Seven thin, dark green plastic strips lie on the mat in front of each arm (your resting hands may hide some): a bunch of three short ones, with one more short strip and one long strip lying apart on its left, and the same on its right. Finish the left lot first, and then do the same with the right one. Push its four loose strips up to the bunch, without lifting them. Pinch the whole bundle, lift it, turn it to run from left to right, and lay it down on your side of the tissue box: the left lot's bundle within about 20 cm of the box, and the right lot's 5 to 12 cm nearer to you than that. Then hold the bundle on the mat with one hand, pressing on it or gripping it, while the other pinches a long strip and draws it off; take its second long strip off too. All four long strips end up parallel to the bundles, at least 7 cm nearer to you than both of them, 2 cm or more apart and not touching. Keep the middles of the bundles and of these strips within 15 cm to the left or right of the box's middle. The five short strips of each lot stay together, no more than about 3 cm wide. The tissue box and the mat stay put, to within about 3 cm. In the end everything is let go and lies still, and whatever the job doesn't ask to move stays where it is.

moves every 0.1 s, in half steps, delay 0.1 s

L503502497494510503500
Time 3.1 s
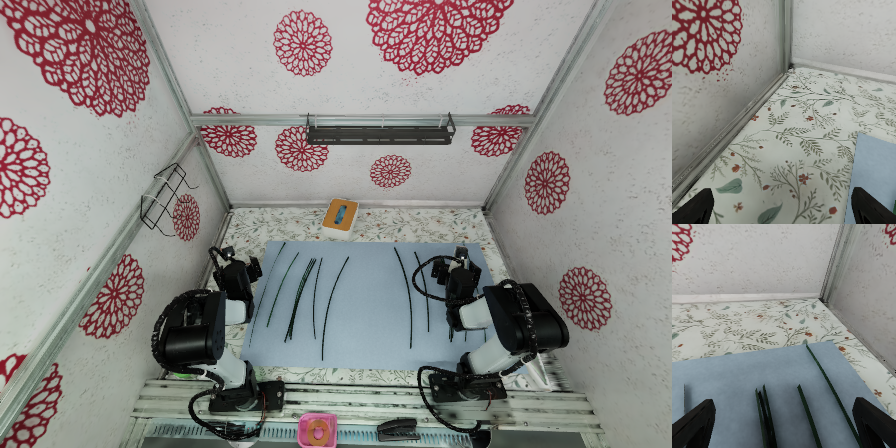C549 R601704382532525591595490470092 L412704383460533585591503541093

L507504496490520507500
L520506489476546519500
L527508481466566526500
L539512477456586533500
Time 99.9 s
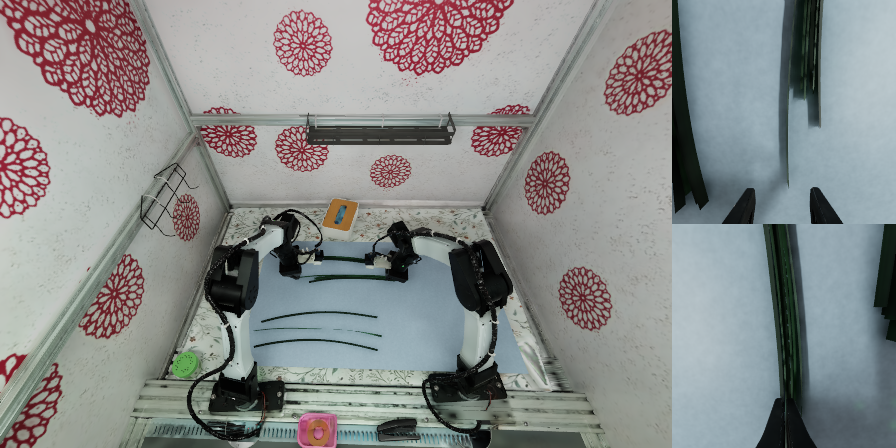C549 R545725377475597504517501599000 L463722382514599501510500400037

L508536500500496497490
L507530499500496497494
L508522497
L507516499
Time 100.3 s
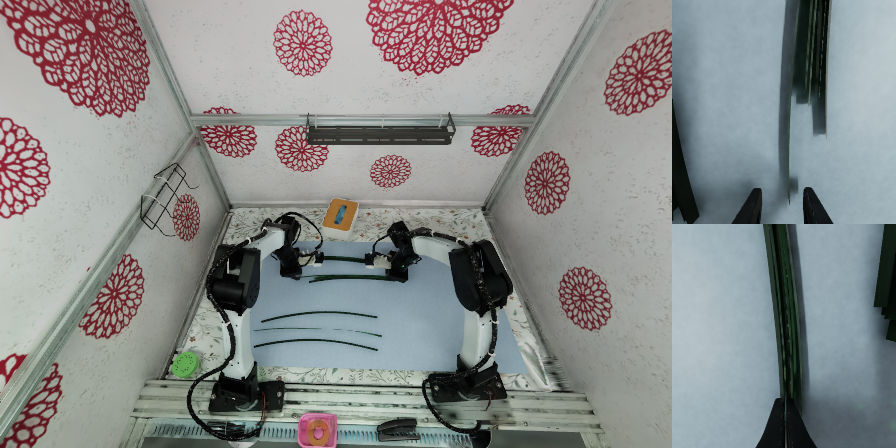C549 R545725377475597504517501599000 L463724382515599501510500401028

L507516499
L508516497
L507514496
L507512496
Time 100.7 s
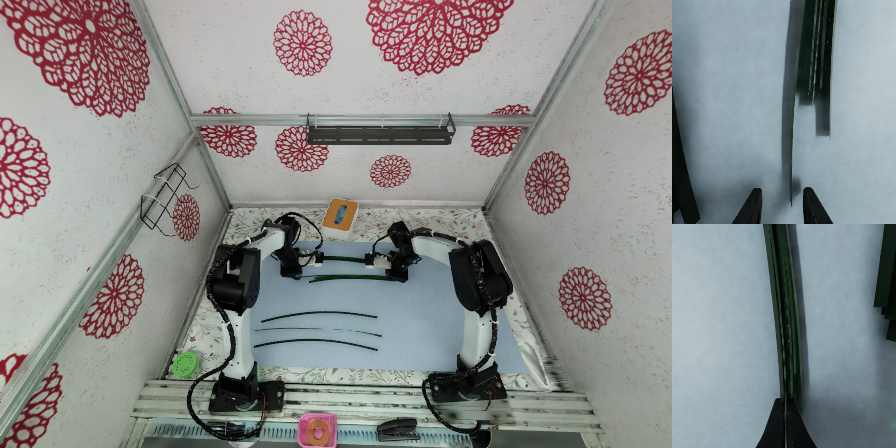C549 R545725377475597504517501599000 L464725382515599502511500401028

L506508497
L503504500
hold
hold
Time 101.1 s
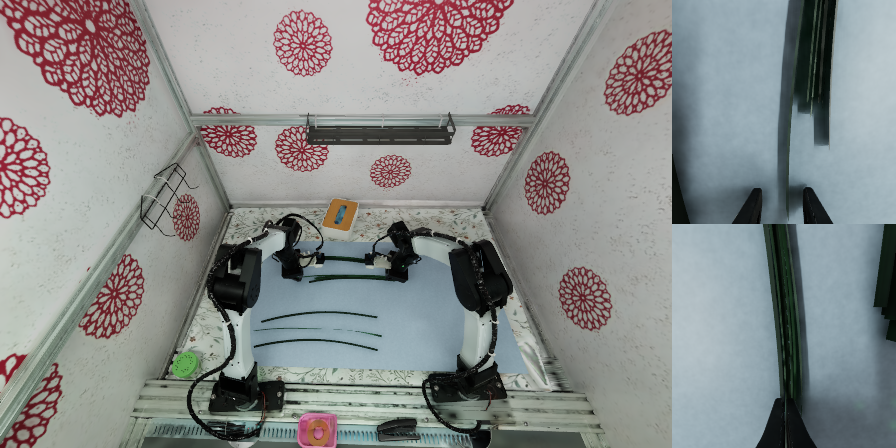C549 R545725377475597504517501599000 L464726382516599502512500401028

hold
L500500500500500500473
L499500499499500501473
L499500499499500501490
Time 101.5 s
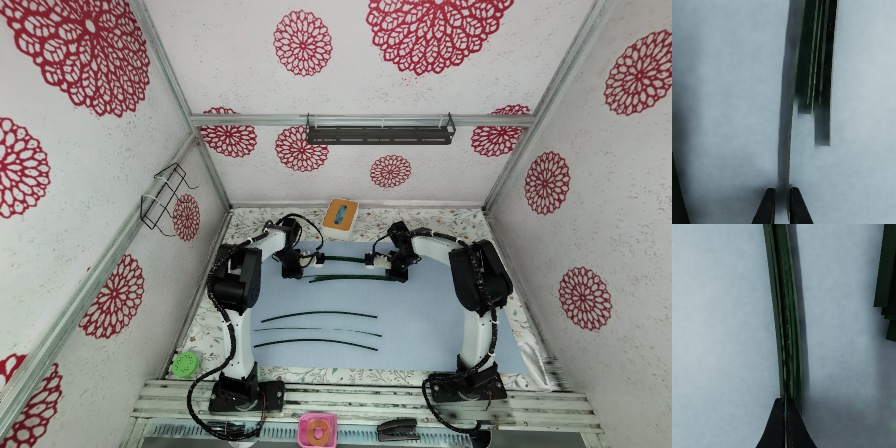C549 R545725377475597504517501599000 L465726382516599502512500401005

hold
hold
hold
L490496501
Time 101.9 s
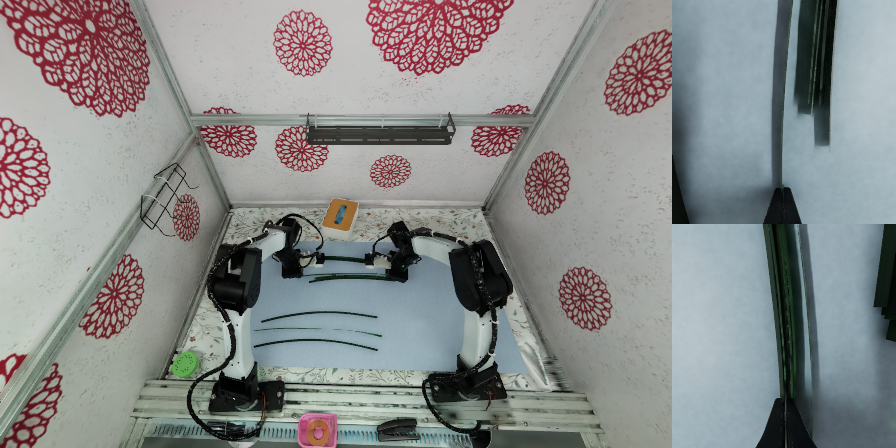C549 R545725377475597504517501599000 L465726382516599501512500401000

L479492502
L452492506
L431492508
L408492513
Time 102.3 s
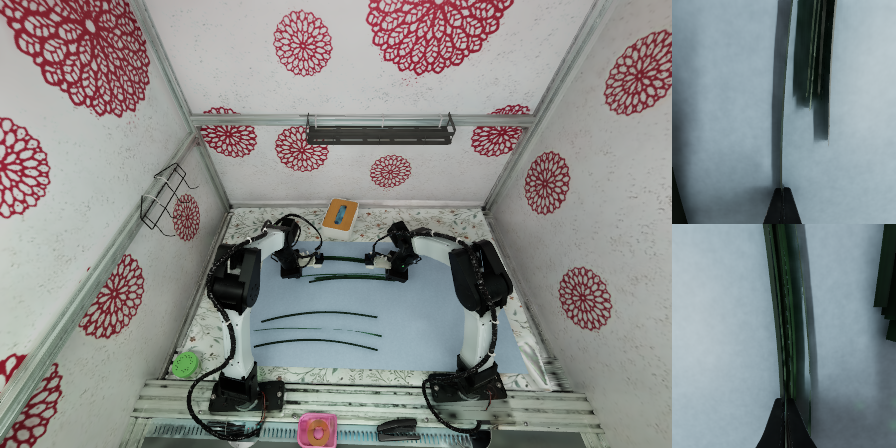C549 R545725377475597504517501599000 L461726382516599500513498401000

L403494516
L407494515503506500500
L414494513503508500500
L434470510503510500500
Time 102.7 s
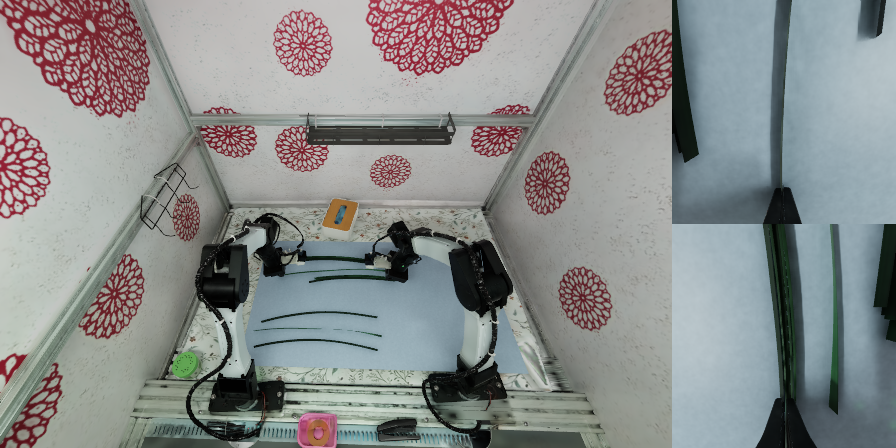C549 R545725377475597504517501599000 L445726384516599501516498401000

L452446509503510500500
L474434489503510500500
L486432469500508500500
L491442421500506500500
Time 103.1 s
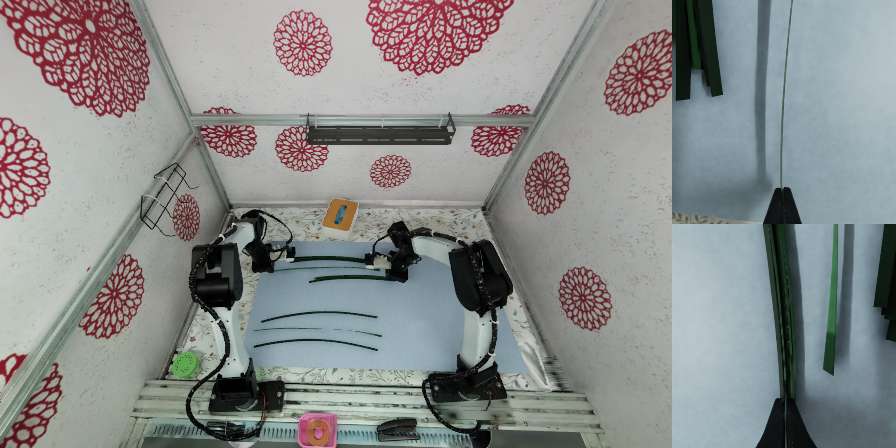C549 R545725377475597504517501599000 L440722384516599500513498401000

L488448387
L483466366504504501500
L481478377509504503500
L484502414511504503500
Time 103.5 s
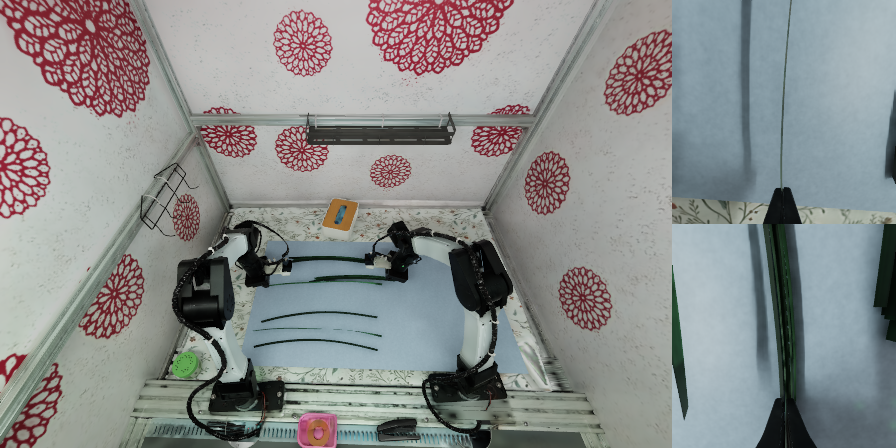C549 R545725377475597504517501599000 L438718362516599496513494401000

L485520444511504503500
L487532482513504504500
L489536503513502504500
L489526517514502503500
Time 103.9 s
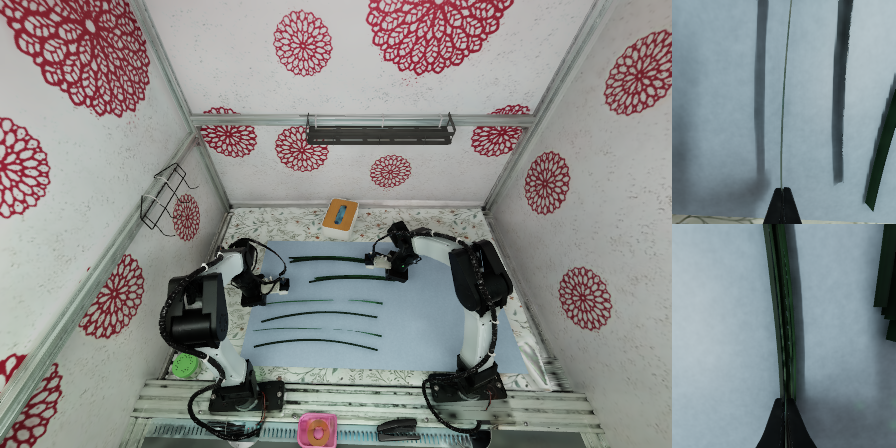C549 R545725377475597504517501599000 L438722353516599495512493401000

L489520520513502504500
L489514514509502503500
L490506507507502504500
L490502504506502503500
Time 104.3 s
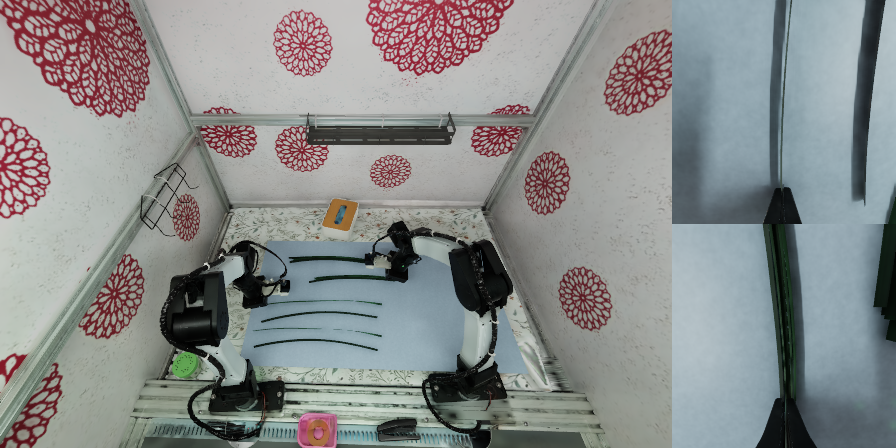C549 R545725377475597504517501599000 L438726355516599499512497401000

L490500501
L490498501
L490498501
L492496500
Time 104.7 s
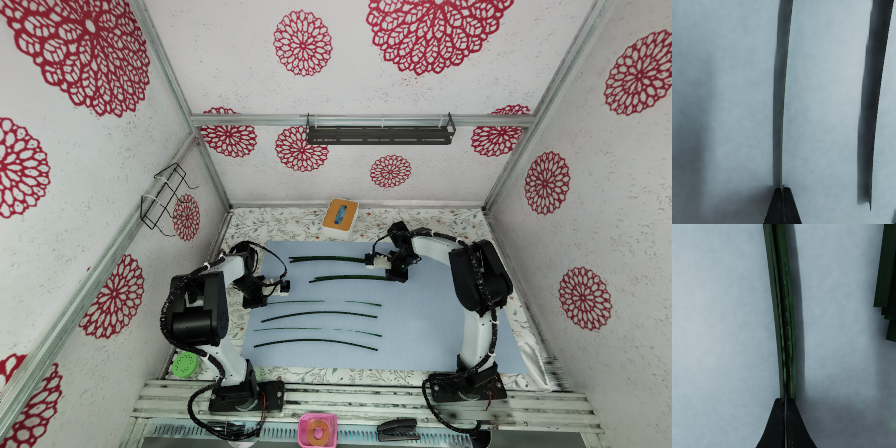C549 R545725377475597504517501599000 L438726355516599500512498401000

L493496501
L494496500
L496496501
L497496500
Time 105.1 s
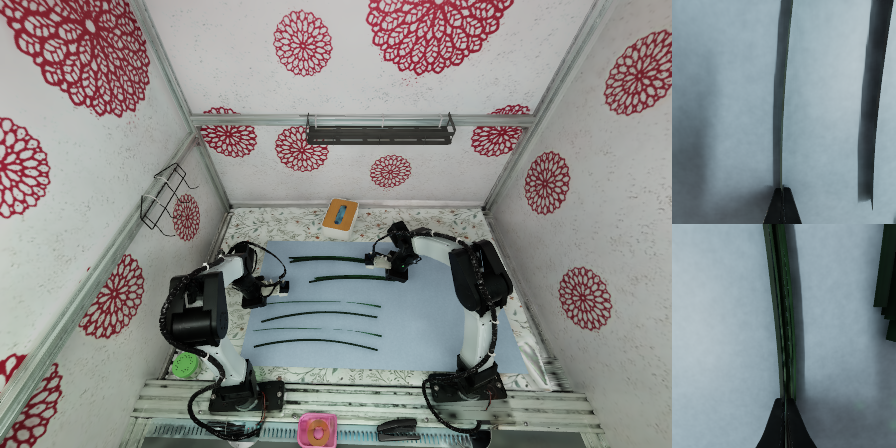C549 R545725377475597504517501599000 L437726355516599500511498401000

L499496501
hold
hold
hold
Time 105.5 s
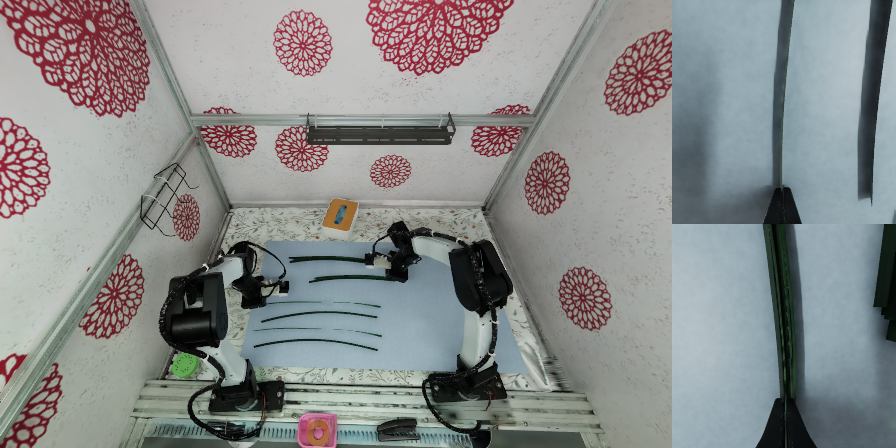C549 R545725377475597504517501599000 L437726355515599501511499401000

hold
R499480504504500501500 L499500501500500500522
R496458510511500503500 L500500500499500501522
R493434513518500507500 L501478501507500501516
R492410517526500508500 L503458503514500500500
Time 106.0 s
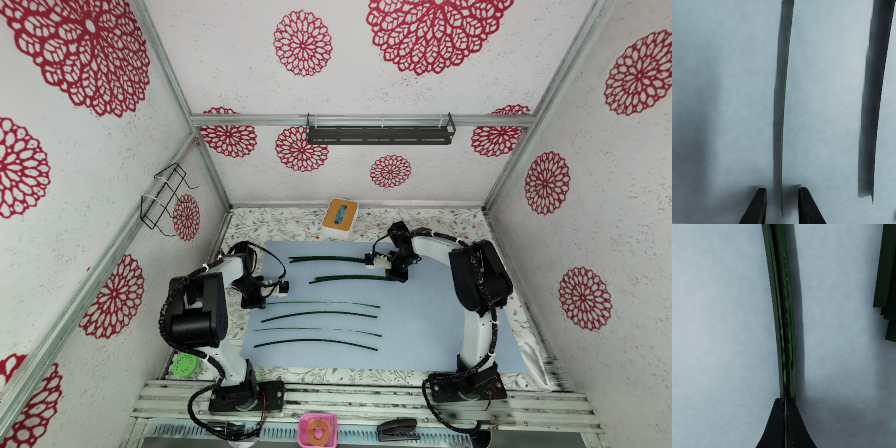C549 R545725377475597504517500599000 L436726355514599501511499401022

R509412514523500508518 L506442503517500500500
R526426511518500507518 L507440496513500498500
R569450498510500504540 L496452490503500497540
R600462486504498501540 L483456492497500497540
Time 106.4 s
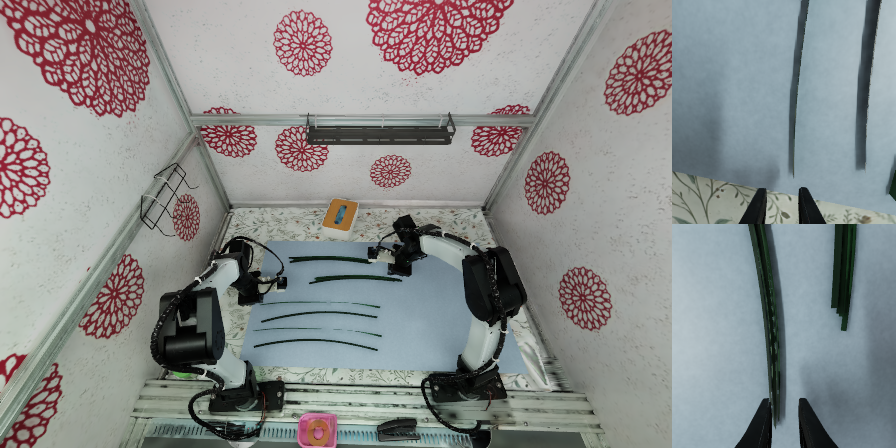C549 R547715379472595513517492598023 L436717356512599511511510401032

R592464484504496501540 L484468499497502497539
R565462488506494503529 L494480500499502496519
R525466491506490503516 L503492497499504496509
R503472491506490503505 L507494499
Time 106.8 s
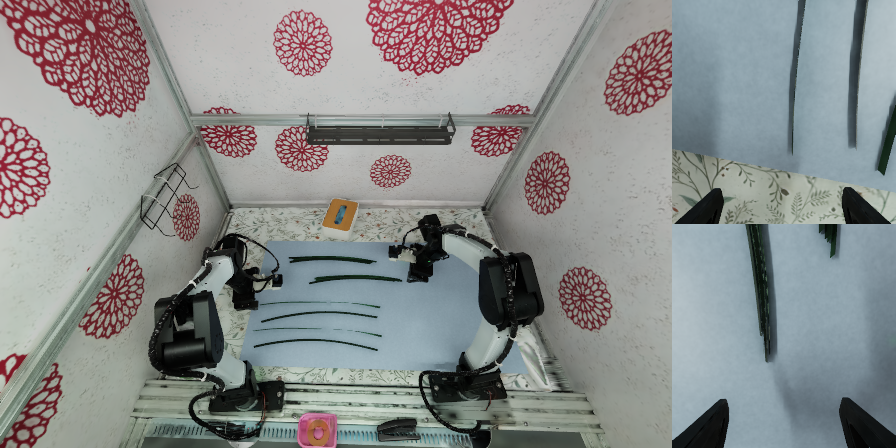C549 R563714378472595513520492598078 L433713355512599510512509401080

R494474494504494504500 L504494501
R493474496506496503500 L506494503
R493472499506496503500 L506494503
R494472500506498503500 L506494506
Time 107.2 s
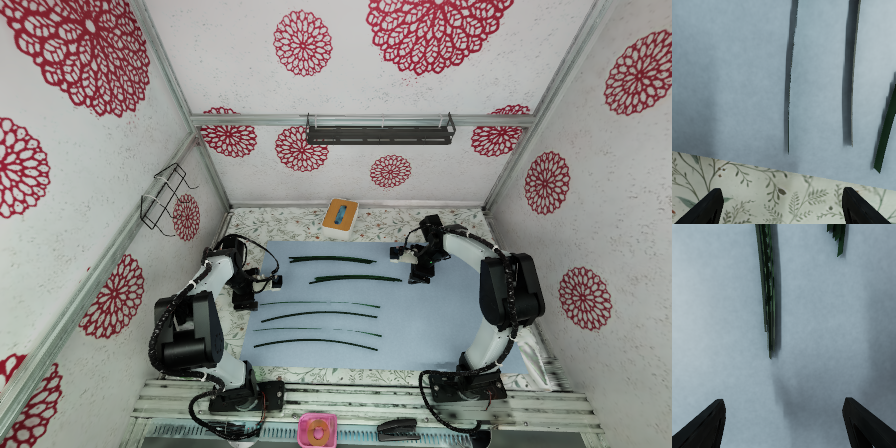C549 R563714377472595513517492598078 L433713355512599510511508401080

R494476500506498503500 L504496504
R496482501 L503496503
R497492503
R499496504
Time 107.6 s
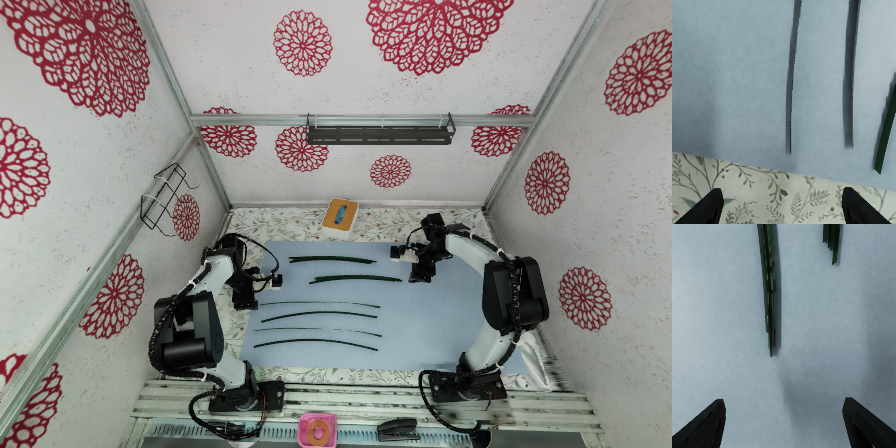C549 R563711376471595514517490598078 L434712355514599510511509401080

R499498504
R499498504
R499498507
R500498506
R500498506
hold
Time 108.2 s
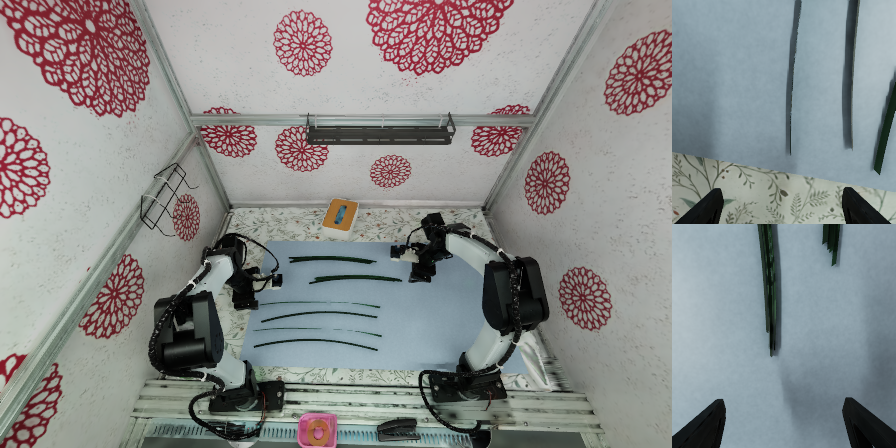C549 R563710377471595515517490598078 L434712355514598510511509401080

hold
hold
hold
hold
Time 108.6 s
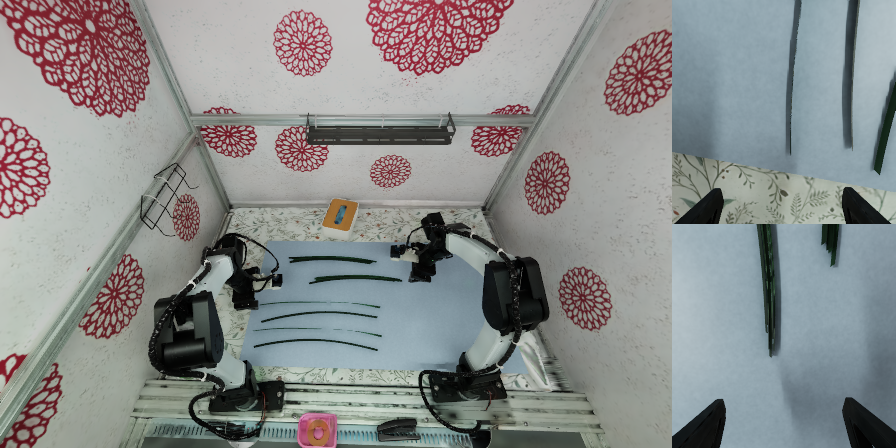C549 R563710377471594515517490598078 L434712355514598510511509401080

hold
hold
hold
hold
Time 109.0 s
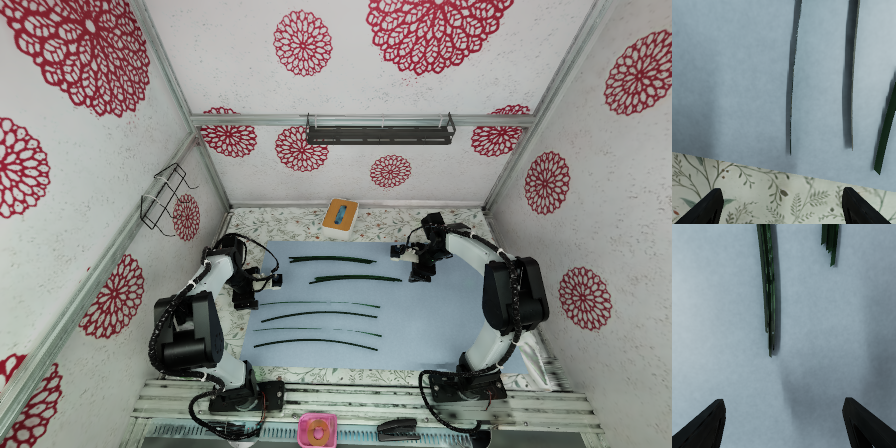C549 R563710377471594515517490598078 L434712355514598510511509401080

hold
hold
hold
hold
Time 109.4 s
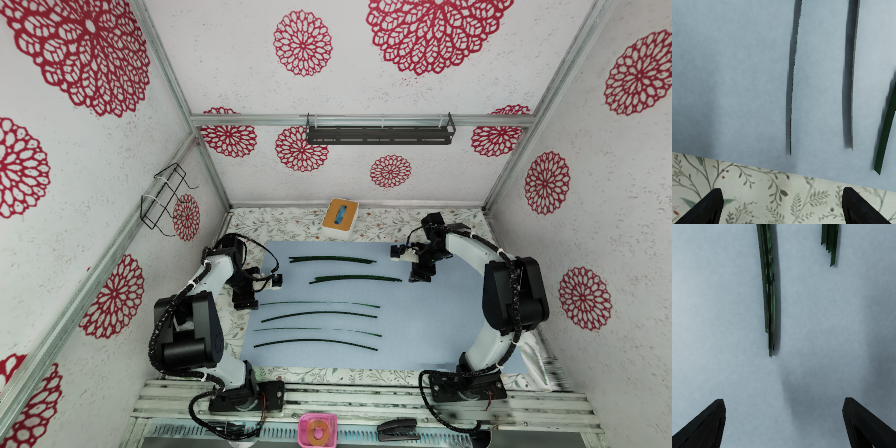C549 R563710377471594515517490598078 L434712355514598510511509401080

done
